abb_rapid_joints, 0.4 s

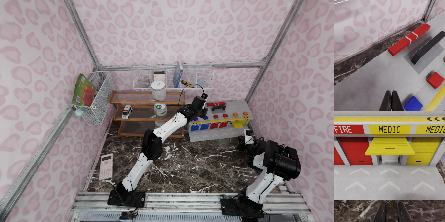R joints -26 107 27 57 -33 -14, 396 -393 53, 93 16 -34, 17 -99 1, 12. L joints -43 141 139 -31 -10 -6, 518 -127 198, 72 -43 -55, -51 -86 0, 0. Camera -133 25 898, 66 9 -74, 8 -100 -5
T_ROB_R: MoveAbsJ [-25.9,106.9,26.6,57.2,-32.7,-13.8], vmax, fine, tool0;
T_ROB_R: g_MoveTo 12.0;
T_ROB_L: MoveAbsJ [-42.8,141.4,139.3,-31.4,-10.2,-6.2], vmax, fine, tool0;
T_ROB_L: g_MoveTo 0.0;

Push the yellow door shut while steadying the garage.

T_ROB_R: MoveAbsJ [-25.9,106.0,27.3,55.7,-33.3,-13.8], vmax, fine, tool0;
T_ROB_R: g_MoveTo 11.8;
T_ROB_L: MoveAbsJ [-42.8,141.6,139.2,-31.4,-10.2,-6.0], vmax, fine, tool0;
